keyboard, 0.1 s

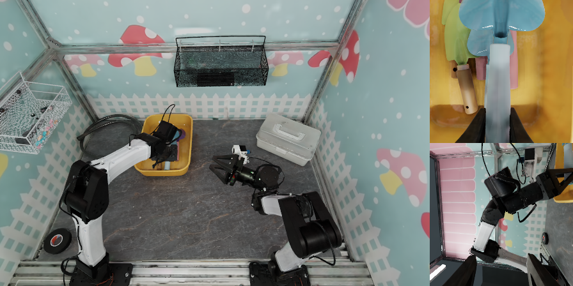R 0 646 423, -93 -18 32, -18 98 2, 55. L -205 798 563, -1 89 45, 100 0 1, 24. Camera 887, 0 78 62, 100 0 0

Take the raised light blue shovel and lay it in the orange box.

L> f8 j1 x24
